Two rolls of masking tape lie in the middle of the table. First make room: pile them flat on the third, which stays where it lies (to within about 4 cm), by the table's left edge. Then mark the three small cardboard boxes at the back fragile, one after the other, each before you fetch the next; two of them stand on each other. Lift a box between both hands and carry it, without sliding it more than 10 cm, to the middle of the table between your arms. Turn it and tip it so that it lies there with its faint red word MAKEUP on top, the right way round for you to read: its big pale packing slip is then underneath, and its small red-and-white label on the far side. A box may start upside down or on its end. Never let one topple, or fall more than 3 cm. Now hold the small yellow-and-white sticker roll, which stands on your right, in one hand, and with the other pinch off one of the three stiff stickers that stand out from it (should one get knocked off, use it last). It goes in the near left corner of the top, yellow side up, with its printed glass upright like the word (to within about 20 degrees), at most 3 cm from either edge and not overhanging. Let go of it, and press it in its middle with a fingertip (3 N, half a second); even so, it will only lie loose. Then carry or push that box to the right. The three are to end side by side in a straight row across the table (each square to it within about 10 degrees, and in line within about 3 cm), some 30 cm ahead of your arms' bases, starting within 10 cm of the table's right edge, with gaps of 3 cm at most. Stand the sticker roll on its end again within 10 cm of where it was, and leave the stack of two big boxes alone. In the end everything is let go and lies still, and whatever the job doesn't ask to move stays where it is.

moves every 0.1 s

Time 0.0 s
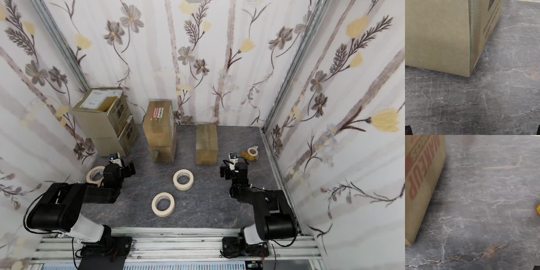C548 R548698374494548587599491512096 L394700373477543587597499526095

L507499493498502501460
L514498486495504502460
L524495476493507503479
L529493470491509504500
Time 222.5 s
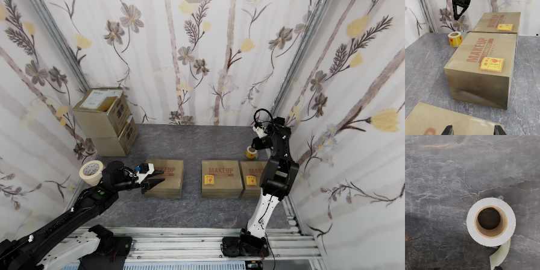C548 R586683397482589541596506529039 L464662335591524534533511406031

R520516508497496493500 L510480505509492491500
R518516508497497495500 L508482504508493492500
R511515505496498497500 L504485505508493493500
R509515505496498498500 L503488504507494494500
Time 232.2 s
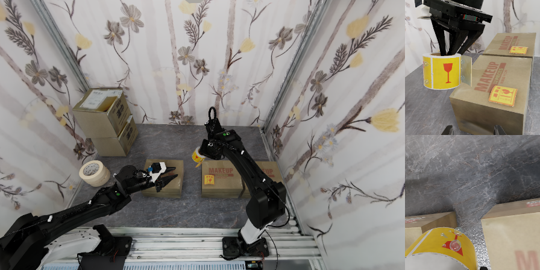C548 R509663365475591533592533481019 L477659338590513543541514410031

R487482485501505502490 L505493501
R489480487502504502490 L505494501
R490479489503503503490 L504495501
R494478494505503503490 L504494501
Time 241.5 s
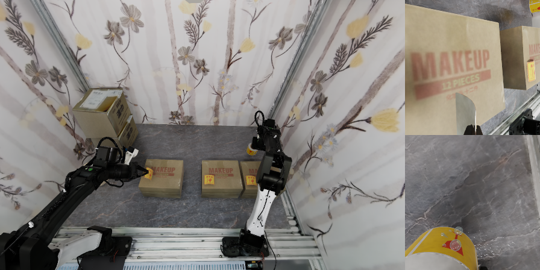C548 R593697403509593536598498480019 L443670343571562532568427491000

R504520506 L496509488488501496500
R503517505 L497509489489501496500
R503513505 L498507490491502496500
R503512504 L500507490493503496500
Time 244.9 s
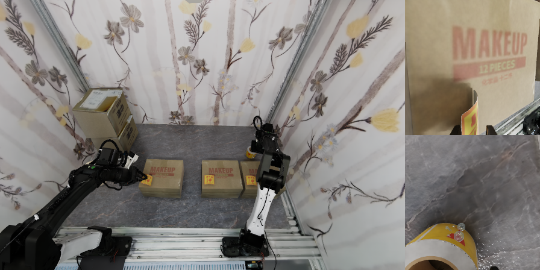C548 R594704404510593536598497479034 L438679340563574524577436498019

R499452496 L480513503500499525500
R498446495 L477510504500498520500
R498444494 L478506504501499515500
R498453493 L483502503501499510500
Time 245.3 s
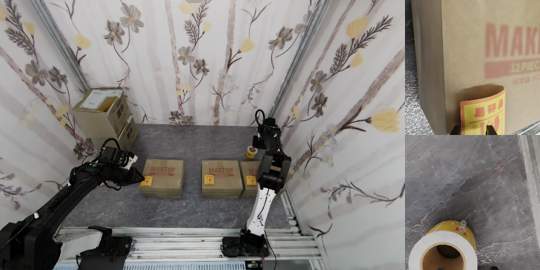C548 R594694405510593536598497479034 L434682339550583524586449498019

R498455491 L486492503501499509500
R498454491 L486483504502499509500
R498452492 L487476505502499510500
R499455493 L487476503501499510500
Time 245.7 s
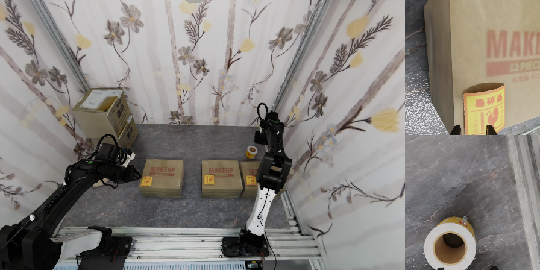C548 R594684405510592537598497479034 L431676340545586526589455496019

R498470491 L489485500499499508500
R498482490 L492495499498499506500
R498492490 L494502498498499505500
R499493492 L495502500499499504500
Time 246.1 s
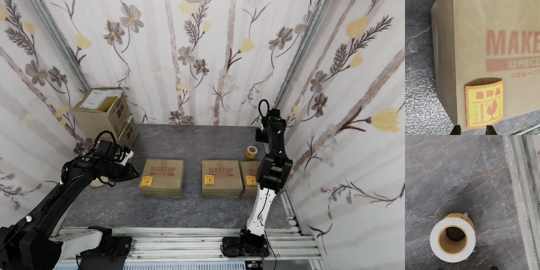C548 R594680404510592537598497479034 L430674340542587525591458497019

R500492494 L496500502500499503500
R500491496 L496500503500499503500
R500491496 L497499503
R500491497 L498498503
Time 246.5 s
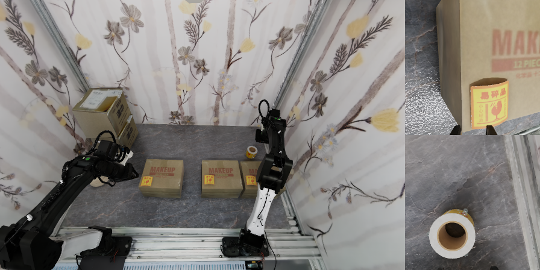C548 R594680403510593535598498479034 L429674340540588525592460498019

R500490499 L499498502
R500490499
R500491500
R500493501
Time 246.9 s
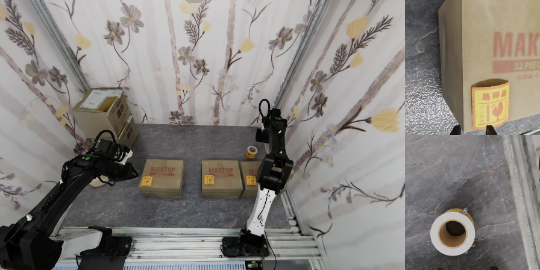C548 R594678402510593536598498479034 L428674340539589525592460498019

R500497501
hold
hold
hold
R492500496498501502466 L503499500500503502481
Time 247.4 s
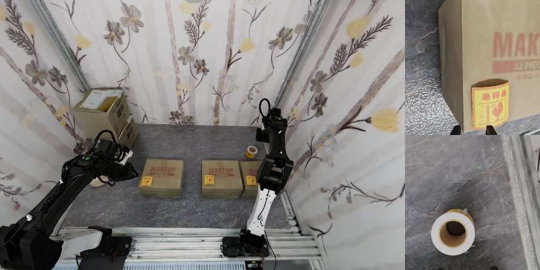C548 R594677402510592537598497479023 L428674340539589525592460498012

R484500490496502503466 L505499499500505504481
R472498482493502505487 L506500499500509508494
R462497477491503507500 L508501498499511510500
R464499478492502507500 L505502498499509509500
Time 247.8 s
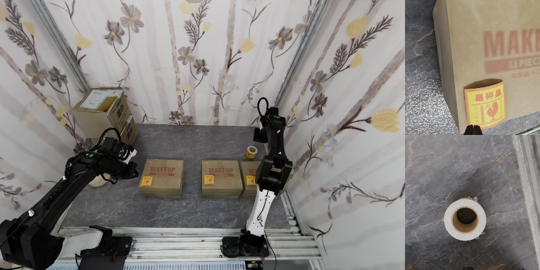C548 R587675399508594533597500478000 L431673341535591522594466490000

R463503476493501507500 L504502497499510510500
R462506474494501507500 L504502496499511511500
R458506473496501508500 L506501496499512512500
R453502476500499508500 L506502496499513513500
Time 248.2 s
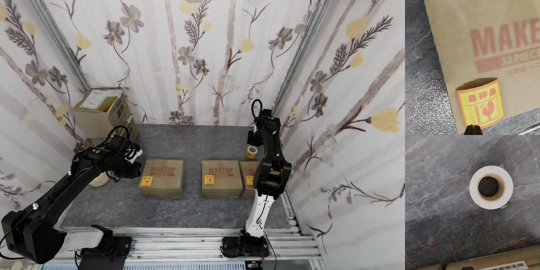C548 R576675390503596528597504477000 L433673341529594519594475479000

R453500480503499508500 L504503496498512513500
R455500483505498508500 L504503496498512514500
R469502492505499506500 L500503496499509510500
R468503492505499506500 L500503495499508510500
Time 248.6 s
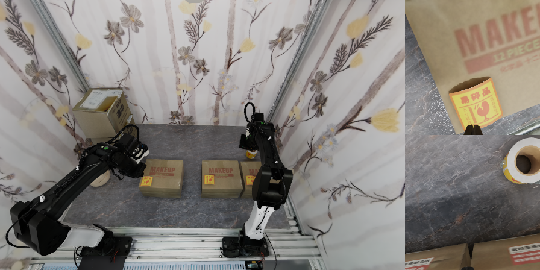C548 R564673384497595532598510480000 L436673341521597515593485467000

R465504491506499506500 L500502495499508510500
R457504485506498507500 L503501496499510511500
R467502491506498506500 L502502497499508508500
R468500493507498506500 L500504497498507508500
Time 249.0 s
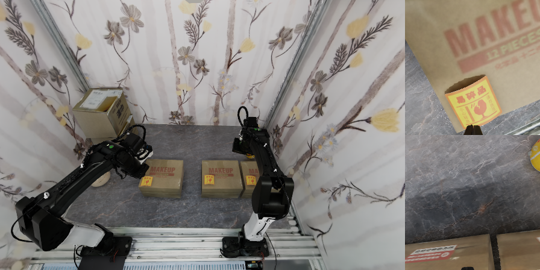C548 R554672378492593537598514484000 L437673340515598514591492459000

R466502492507498506500 L499505497498506508500
R459505486506497506500 L502505497499508509500
R466504491505498505500 L501505496499506507500
R468502492504498505500 L500508497499504505500
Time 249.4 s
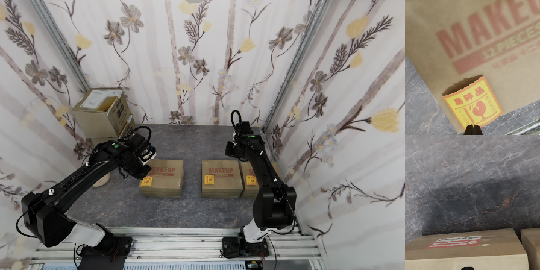C548 R543671374488590542598519489000 L439674340510599512588497453000

R467504491503499505500 L498512498499503505500
R460507485502498505500 L499516498499503505500
R468507488502498504500 L499515497499503504500
R471506489501499503500 L499516497498502503500
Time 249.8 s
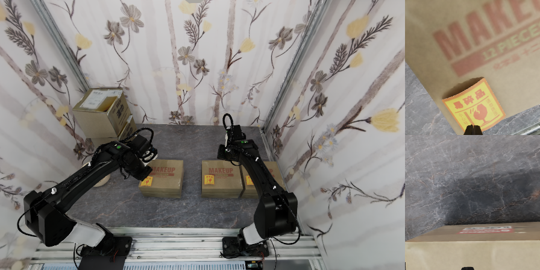C548 R532670369482588544597523494000 L439676340508599512587499451000

R470506489500499503500 L498515498
R463508484499499503500 L499517498
R471509487 L498515498
R473509487497500501500 L498513498
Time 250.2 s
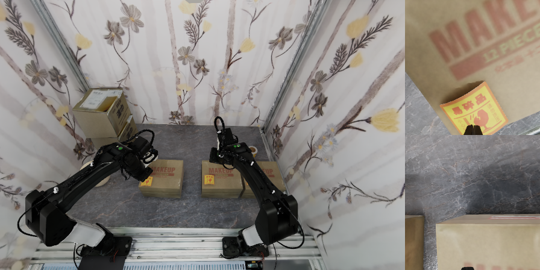C548 R522670364477587543596526498000 L439678340508599512587499450000

R472510487495500500500 L498511498
R465511483493499500500 L498512497
R473511487494499500500 L498511497
R474512488492500499500 L498511497
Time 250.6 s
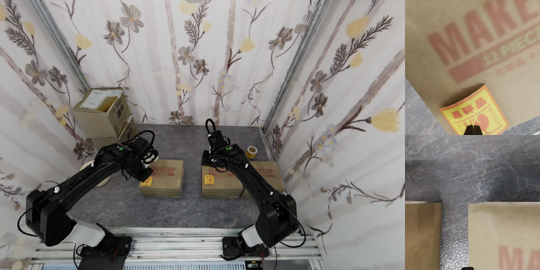C548 R512670359474588539596529500000 L439679340508599512587499450000

R472515487489499497500 L498512497
R464517483486498497500 L497513496
R473518486488498497500 L497512496
R475521484487499497500 L498513497
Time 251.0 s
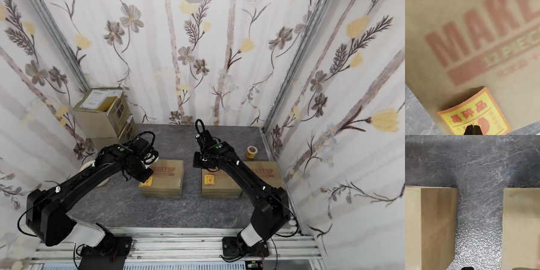C548 R502670355473591531596528502000 L439680340508599512587499450000

R472523482486499497500 L498515497
R467523482486498497500 L498516497
R465530483487497497500 L497521496
R468536485487498497500 L497525497
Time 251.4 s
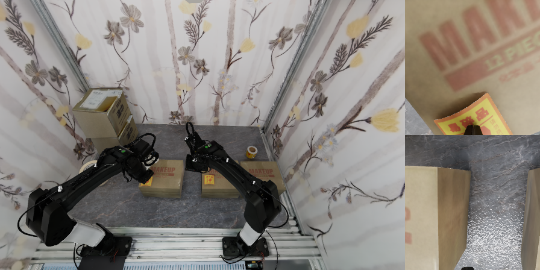C548 R493674351473594522596527503000 L439684340507599511587499450000

R475541491489499497500 L497523496
R480542497492500498500 L498518497
R486537501495501499500 L498519497
R489535502497501499500 L498520497497500503500
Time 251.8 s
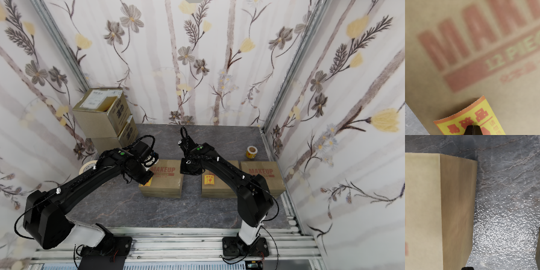C548 R488681350474595517597526501000 L439684340509599514587500450000

R491532500497500499500 L498520496497500503500
R492529499497500498500 L498520496497500503500
R494525498496500498500 L498521496496499503500
R496522497496500498500 L498521496496499503500
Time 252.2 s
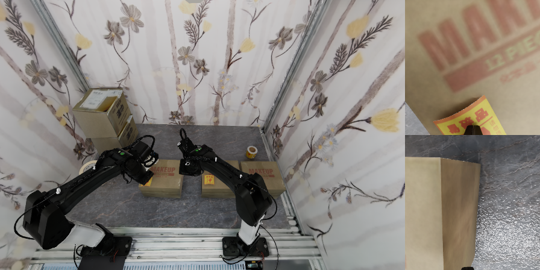C548 R486684351473595518596527501000 L439684340509599514587500450000

R497522496496500497500 L498514496496500503500
R497522496496499497500 L498508497496500503500
R498522496496499497500 L498500497496499503500
R499519496496500497500 L498492497497500503500
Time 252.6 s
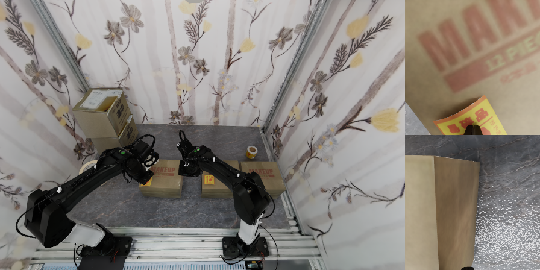C548 R486688350475596515597525501000 L439684340508599513587500450000

R500511497 L497483497
R499503499 L495478496499500501500
L494479495
L493486493
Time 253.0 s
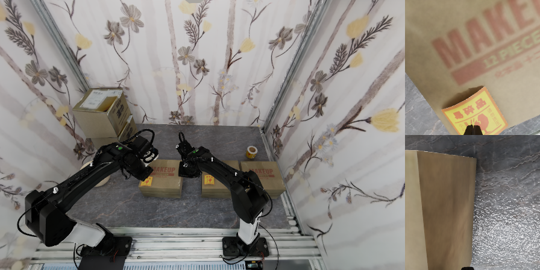C548 R486689350476596514597525500000 L439677341508599514586500450000

L492489492498500501500
L490492493499499500500
L490492494
L490489495
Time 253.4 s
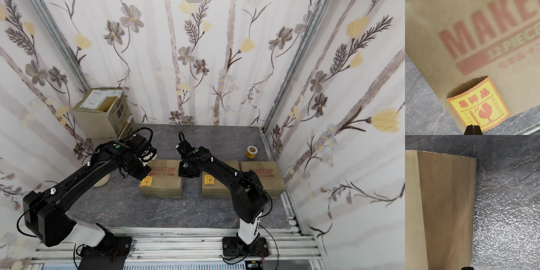C548 R486689350476596514597525500000 L437675340507599513587500450000

L492487496502500499500
L492487496
L492488496502500498500
L494491496
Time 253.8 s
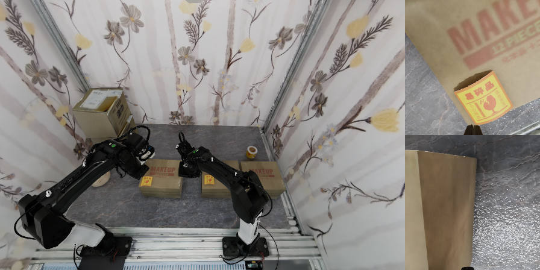C548 R486689350476596514597525500000 L436672340508599514586501450000

L496494496
L497495495
L498496496
L498496496
L498496496
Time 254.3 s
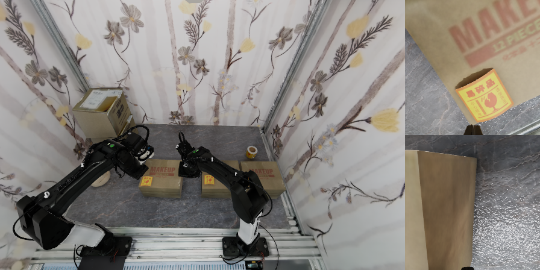C548 R486689350476596514597525500000 L435671340508599515586500449000

L498497497
L498499497
L499501498
L499502499
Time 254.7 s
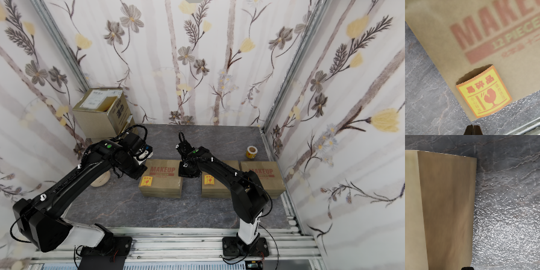C548 R486689350476596514597525500000 L435670339509598515587500450000

L500502499
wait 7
L494504502501503499500
R501499500 L488506504502506498500
L478508509505510496500
R501498500 L475507514508514494500
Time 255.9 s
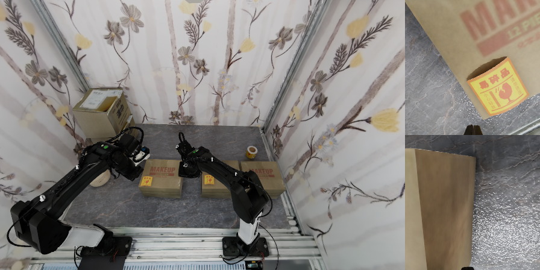C548 R486689350476596514597524500000 L429674340511598514585498447000

R501498500 L476509516510520491500
R501497500 L480510518511525490500
R501497500 L488510518511528488500
R501497500 L495509518512530487500
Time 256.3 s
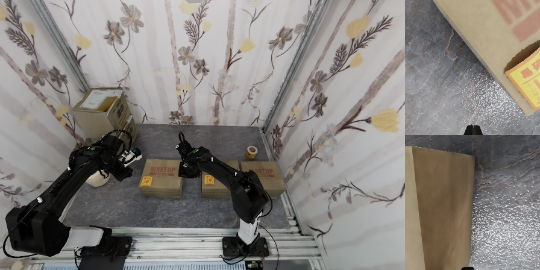C548 R486690350476596513597524500000 L419678343522596517575494434000

R501496501 L503509517511531486500
R502496501 L507512515509531486500
R501495501 L509514514508530486500
R502495501 L510514512509530486500
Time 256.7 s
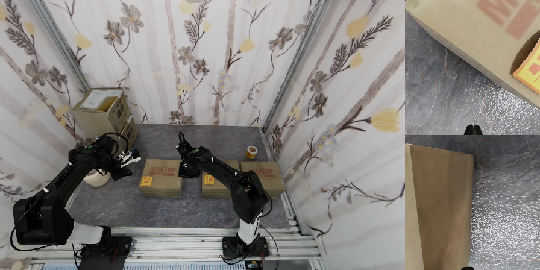C548 R486690349476596513597524500000 L418683347538591514554491417000

R502495501 L511512511510529486500
R502494501 L511512510510528485500
R501494501 L511512509510527485500
R502493501 L511512508510526485500
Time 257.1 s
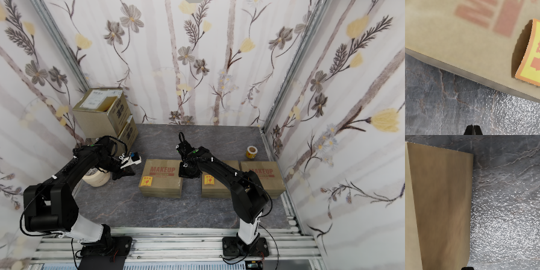C548 R486690349477596513597524500000 L419688349551585509531492405000

R502493502 L511509508510524486500
R502493502 L511507507509522487500
R501492502 L510504508509519488500
R501492501 L508501508508517489500
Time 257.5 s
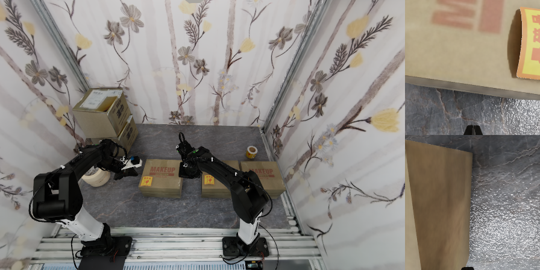C548 R487690349477597512597523500000 L421692351560580503510496401000

R501491501 L507499507507514490500
R501491502 L506499505505511491500
R496500503 L511500504504507492500
R491510505 L516502504503504493500
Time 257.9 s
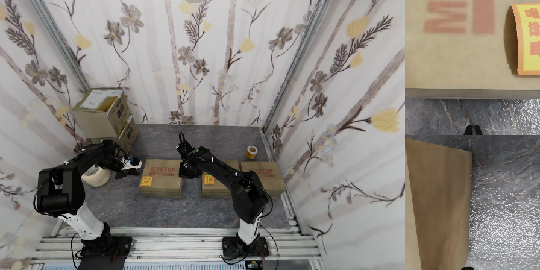C548 R487690349477596513597523500000 L422694353564577501500502400000

R485515508502501502500 L520504503502502493500
R480519510502501502500 L523508501500501494500
R468511508502499506500 L528502499498501492500
R459501506502497510500 L531493498498501489500
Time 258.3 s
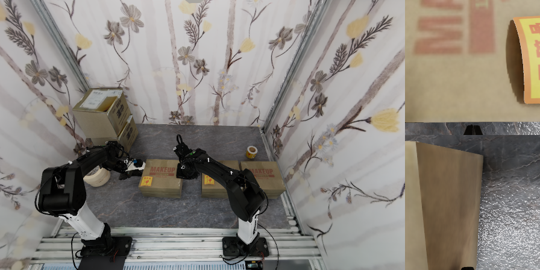C548 R482693349475596513597525501000 L427696352566575501497504400000

R465493506503498510500 L524491499498500490500
R463485507504496513500 L523488497497501489500
R454480506505494517500 L528484495497502487500
R456473505505493517500 L528477495497503487500
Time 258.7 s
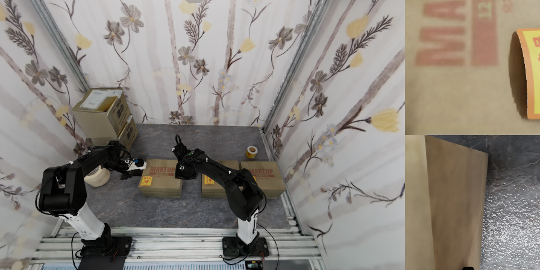C548 R481694349475596512597525500000 L428696353567574501498503400000

R458466504505493517500 L527469495498503486500
R461458503505492518500 L530458495498503484500
R463452502504491518500 L533449495498502482500
R471456502504490519500 L542452494500502478500
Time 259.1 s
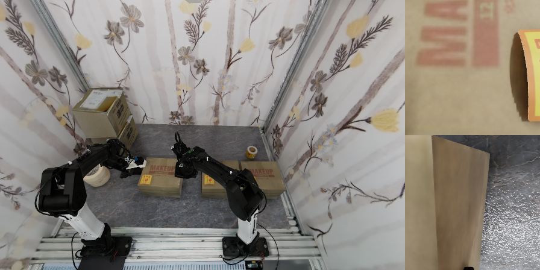C548 R482689349476596511597524500000 L429692353567574501498503400000

R479461503505489520500 L551457494500502473500
R482466505507489521500 L555466493500502470500
R481471506508489521500 L555473493499503469500
R476476507508489521500 L549480494498503471500
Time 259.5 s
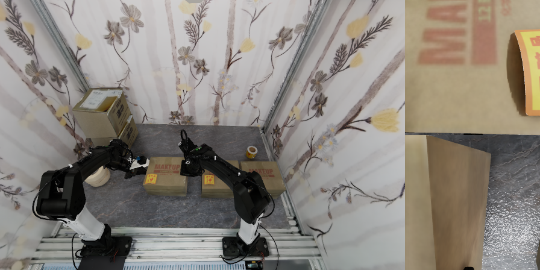C548 R489687349475596511597525501000 L436690352574567502500503400000

R472479510509489521500 L545483496498504473500
R467489511508490521500 L538490496499504477500
R463498512508491520500 L533497496499505480500
R461503511507492519500 L527503495498505483500
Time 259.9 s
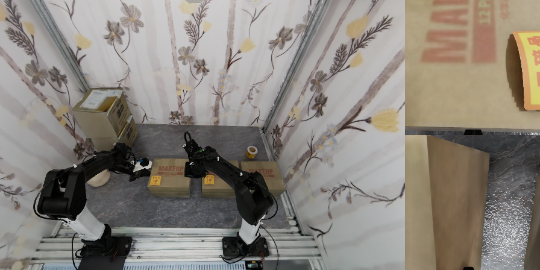C548 R493691349476596511597524502000 L440694352578563503502502400000

R460505511506493518500 L524506495499505484500
R463500511507493517500 L521502495499505485500
R465498510507493516500 L518502495498505488500
R478497507506493512500 L510501496497504492500
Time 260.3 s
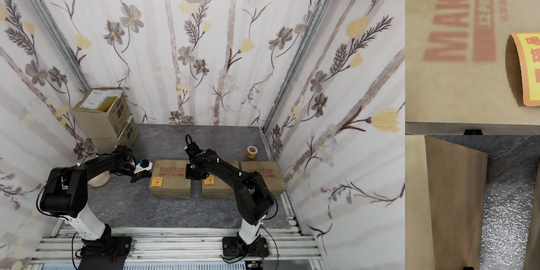C548 R494694349475596511597525502000 L441696352581559503502503400000

R492497505504495507500 L503501497497503495500
R503498505503496501500 L496499497497503498500
R514500505502499495500 L490498498498502500500
R514498505502500493500 L487494498
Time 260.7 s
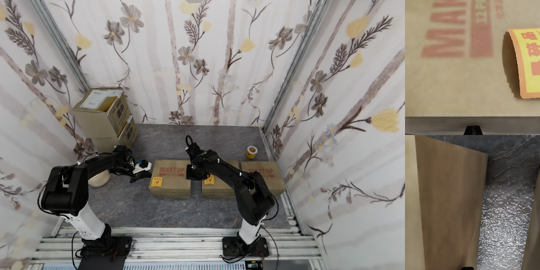C548 R495695349475596511597524504000 L440696351581558501499503400000

R514496505502501492500 L485492499
R510487505502501493500 L488492501498500499500
R507479507503501495500 L493495500
R504470507503500497500 L497498499
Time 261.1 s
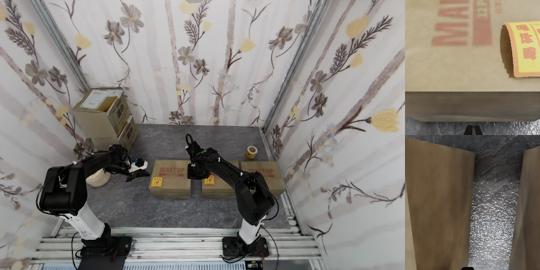C548 R497692349480597511598520503000 L436694351581558502500503400000

R505468505502500498500
R505468503
R506475502 L499500502
R506479502 L499500502
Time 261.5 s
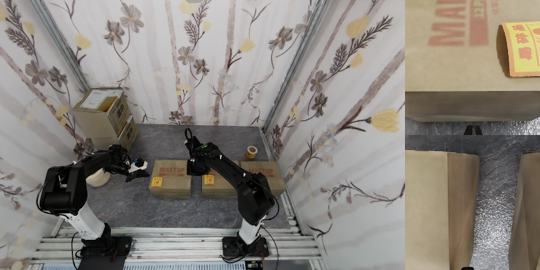C548 R497685350480598511598519503000 L436694351581558501499502400000

R506480502
R505479503503500499500
R504480504503500499500
R504482504503500499500
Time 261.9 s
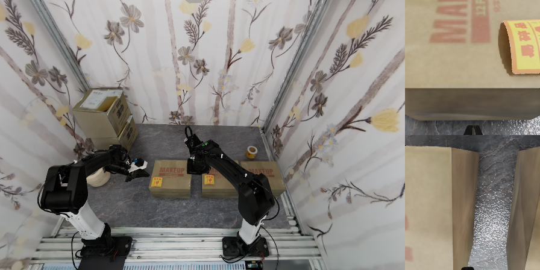C548 R497681349481598510598519503000 L436694351581558500499501400000

R504482505504500499500
R504483505504500499500
R504484505503500499500
R503486505503500499500 L501498501
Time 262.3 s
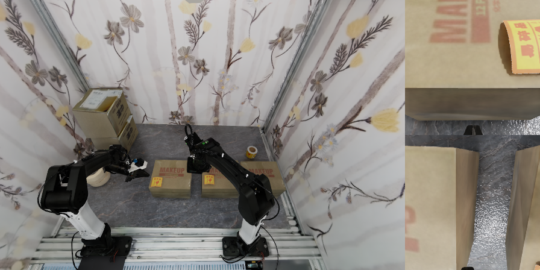C548 R497679349481598510598518503000 L436694351581558500499501400000

R503489505504500499500
R503492505503500499500
R503493505503500499500
R503493505503500499500
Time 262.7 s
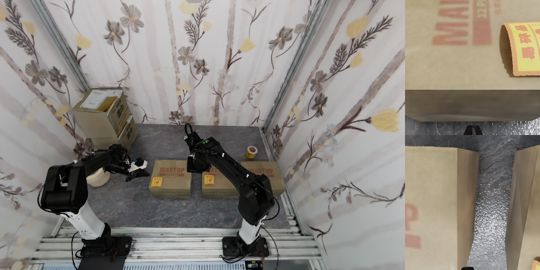C548 R497678349482598510598518503000 L436694351582558500499501400000

R503493506504500500500
R502494505503500500500
R501495504
R500495503
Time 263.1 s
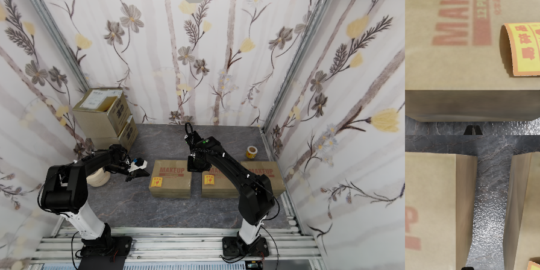C548 R498677350482598512598518504000 L436694351582558500499501400000

R500496502
hold
hold
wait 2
R500498508501500501500 L501507500500500502540
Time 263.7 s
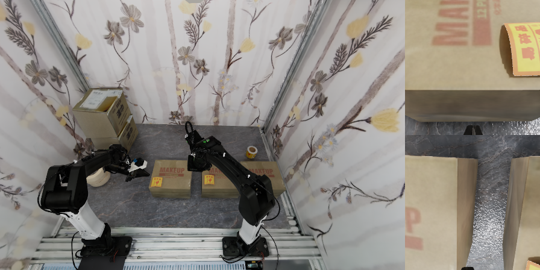C548 R498676351482598513598518504000 L436694351582558500499501400007

R500495516503500502500 L502514500500500504540
R499491529504500504500 L506520500500501506540
R497492536504500505500 L508526499500501508531
R495496541503499505500 L516522498500501508523
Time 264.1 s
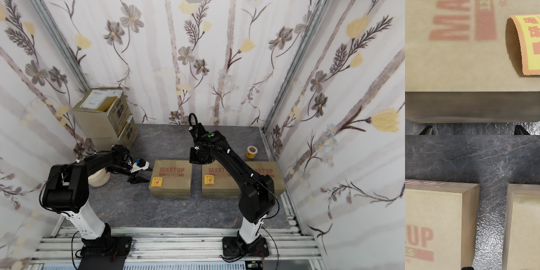C548 R499669360478595522598522503000 L438697352580559500499501400065

R494503538501498504500 L518516499500500506508
R492508526499497504500 L515510501500499505500
R492509521499497504500 L514506503501498504500
R491508518499497504500 L514505502501498503500
